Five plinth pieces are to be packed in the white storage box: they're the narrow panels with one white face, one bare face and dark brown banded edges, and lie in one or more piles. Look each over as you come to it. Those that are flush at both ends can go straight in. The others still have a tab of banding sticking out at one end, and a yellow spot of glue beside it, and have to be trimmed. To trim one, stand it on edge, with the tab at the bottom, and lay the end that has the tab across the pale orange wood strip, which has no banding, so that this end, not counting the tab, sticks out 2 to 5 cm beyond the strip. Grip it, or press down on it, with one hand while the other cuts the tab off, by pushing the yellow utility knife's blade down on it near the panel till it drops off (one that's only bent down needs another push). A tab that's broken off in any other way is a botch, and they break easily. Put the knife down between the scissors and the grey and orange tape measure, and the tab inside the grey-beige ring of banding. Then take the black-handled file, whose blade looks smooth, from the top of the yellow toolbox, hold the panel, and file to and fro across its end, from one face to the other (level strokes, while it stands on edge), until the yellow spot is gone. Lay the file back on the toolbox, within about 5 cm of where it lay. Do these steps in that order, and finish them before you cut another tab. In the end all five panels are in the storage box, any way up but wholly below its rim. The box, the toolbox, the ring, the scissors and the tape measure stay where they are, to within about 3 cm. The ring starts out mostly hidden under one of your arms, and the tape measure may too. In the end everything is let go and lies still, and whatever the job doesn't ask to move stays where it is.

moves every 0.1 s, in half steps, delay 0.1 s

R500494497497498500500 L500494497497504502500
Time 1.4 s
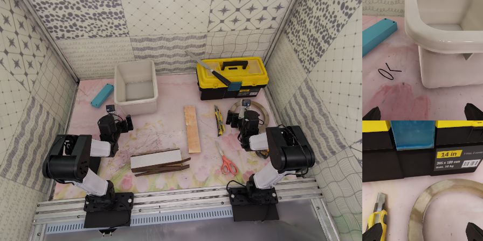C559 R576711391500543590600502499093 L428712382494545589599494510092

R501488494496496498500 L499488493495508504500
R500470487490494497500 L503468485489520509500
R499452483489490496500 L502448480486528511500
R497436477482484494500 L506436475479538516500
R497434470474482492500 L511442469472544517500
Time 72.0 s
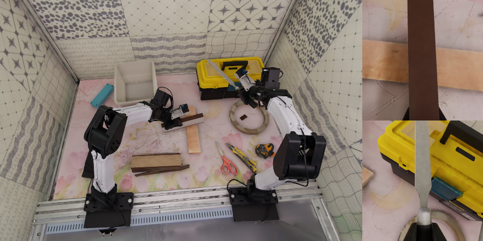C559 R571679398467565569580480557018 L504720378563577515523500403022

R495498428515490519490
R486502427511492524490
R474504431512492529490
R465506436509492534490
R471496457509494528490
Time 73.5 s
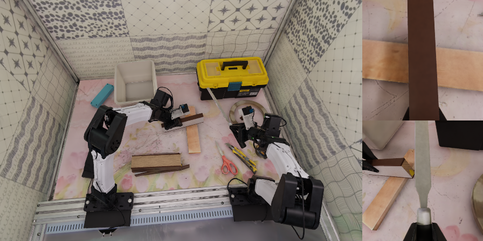C559 R561703361441554560580534549018 L504720378563577515523500403022

R446504463474502545490
R446500466474502545490
R449500477474502545490
R449500484473502547490
R450500501473504547490
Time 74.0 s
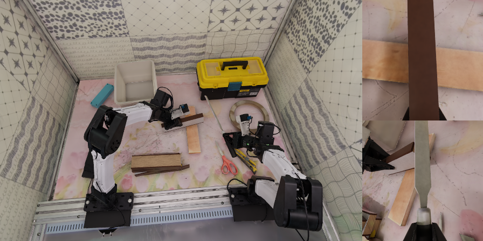C559 R553708354431550552571562534018 L504720378563577515523500403022

R453498511474502545490
R463488514485502537490
R469480519491502535490
R469476519495500532490
R471480518493498531490
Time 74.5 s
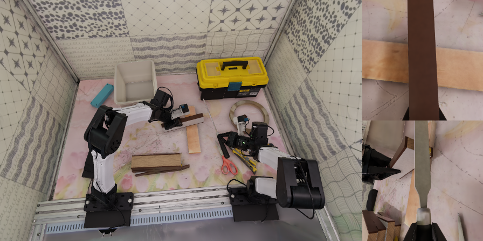C559 R548712356424545548558580516018 L504720378563577515523500403022

R473480511497498525490
R476476511500498526490
R475478510498498527490
R475482510497498528490
R479480506500496523490
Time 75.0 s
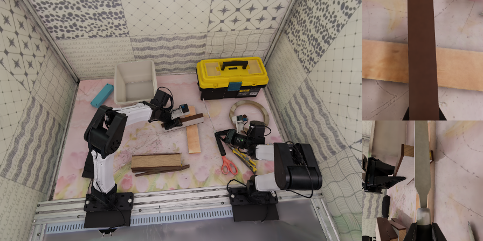C559 R545714359421539547547588505018 L504720378563577515523500403022

R481474505503496520490
R482472504506496518490
R484478499507494515490
R486480495507492509490
R486480495508492507490
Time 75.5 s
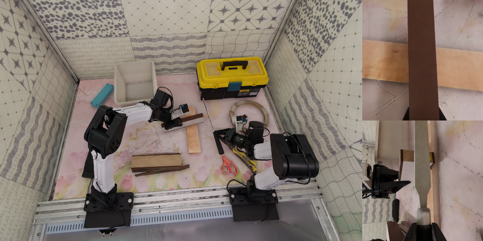C559 R544713360419534548539592501018 L504720378563577515523500403022

R488480494509492505490
R488480494511492504490
R491484495508494504490
R494488495507496502490
R496492498
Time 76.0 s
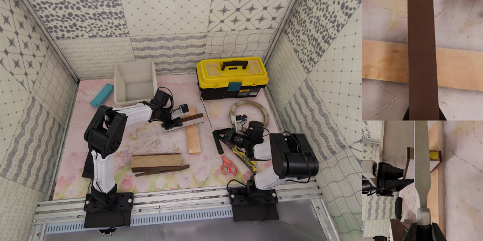C559 R543711360417531546537593505018 L504720378563577515523500403022

R497494500
hold
hold
hold
hold
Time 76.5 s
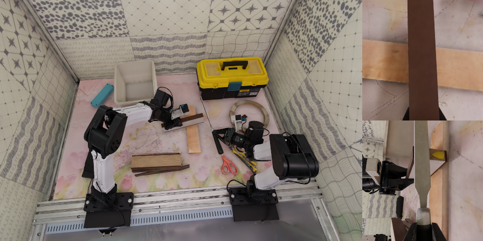C559 R543710360417530546537593507018 L504720378563577515523500403022

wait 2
R501514507498500497490
R499526511498500494490
R496538518498500491490
R497540525501500489490
R498530530506500488490
R501522530509500488490
R492516519510500490490
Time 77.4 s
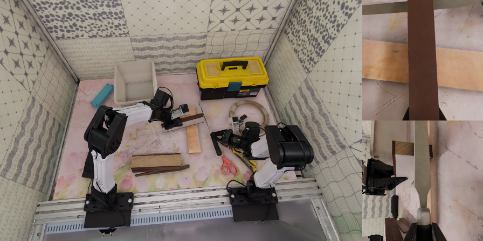C559 R541717361417534544540592503018 L504720378563577515523500403022

R482514509507502492490
R479510506505502494490
R484508505
R481508515
R479508529
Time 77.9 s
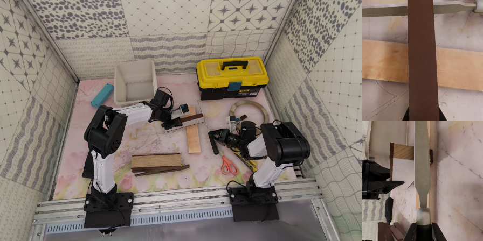C559 R539718363419536547544590506018 L504720378563577515523500403022

R478508540
R477504548
R491504517
R503504488
R511508459
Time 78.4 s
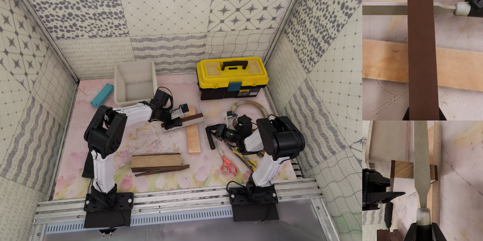C559 R536718368419536547544590507018 L504720378563577515523500403022

R514508446
R503506478496496505490
R493504513497494510490
R484500541500494510490
R482496552499496508490
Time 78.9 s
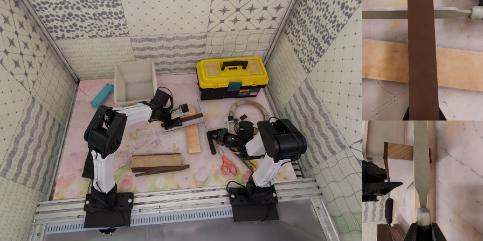C559 R537720365418536545542591504018 L504720378563577515523500403022

R493492523502496506490
R504494489
R512502460
R515502448
R501498479502494493490
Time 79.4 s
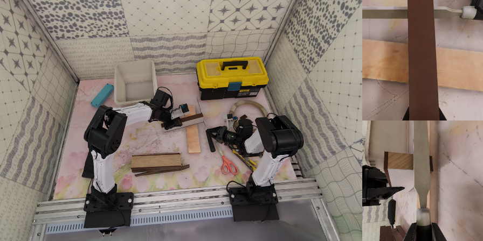C559 R537720363417535544540592503018 L504720378563577515523500403022

R492496516508492484490
R486498544508494484490
R485502552506496488490
R498508517501498492490
R509516483496500495490
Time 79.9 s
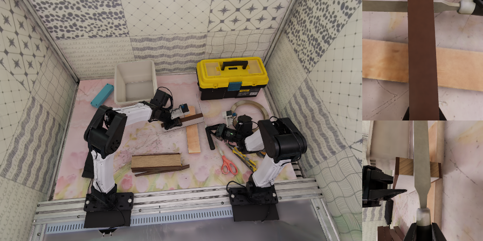C559 R535717369418536545544589510018 L504720378562577515523500403022

R515520458494500495490
R518516445495500496490
R507508479495496504490
R494506512496494511490
R486504541496496511490
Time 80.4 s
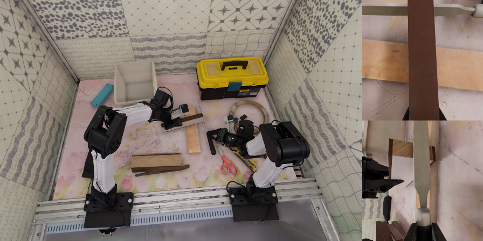C559 R537719363418537543544589507018 L504720378562577515523500403022

R482502552499496508490
R496492524502498506490
R505492491
R513498462
R515500451
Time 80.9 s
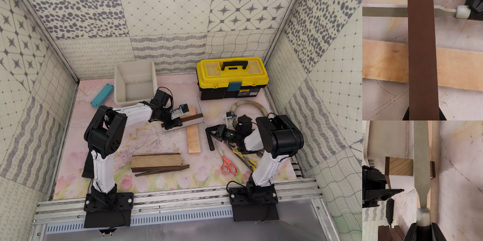C559 R536720366417536543542591506018 L504720378562577515523500403022

R524492469502500499490
R534488491505504496490
R535474509506504495490
R529470511
R518468491
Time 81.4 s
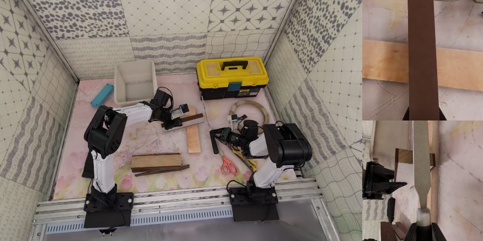C559 R541715363419535546543590507018 L504720378563577515523500403022

R514466476
R510482474493496498490
R507500479492498499490
R505520484486498498490
R504518489489498499490
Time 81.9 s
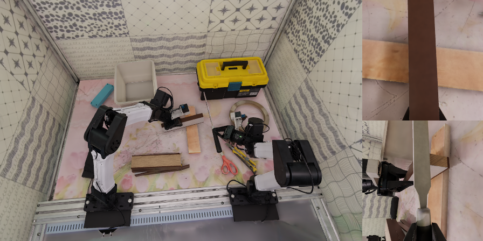C559 R543709361418534546543590509018 L504720378563577515523500403022

R505514494492500499490
R505510496
R504506499
R502504499
hold
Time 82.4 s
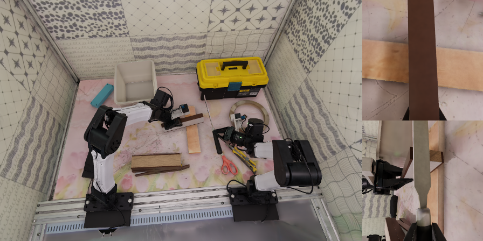C559 R543711360419536545543590506018 L504720378563577515523500403022

hold
hold
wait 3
R509490493
R519482482
R533464471508498497490
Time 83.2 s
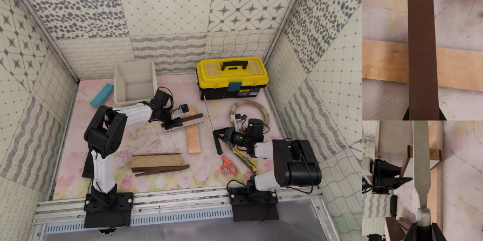C559 R545710359419537545543590505018 L504720378563577515523500403022

R540450461514494492490
R538450468519488482490 L500498500
R531454478522484473490
R523466487524480466490 L500490500
R521476491525482463490 L500484500
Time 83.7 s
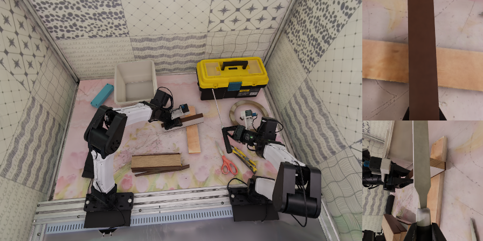C559 R553699358422538549553582521018 L504720378563577515523500403022

R522480496528484461490 L502466499
R525480503531486458490 L502446499500498500490
R528478519533490454490 L506418495501492502490
R527476532533492454490 L514390495504486502490
R521484527525496463490 L514396499508486501490
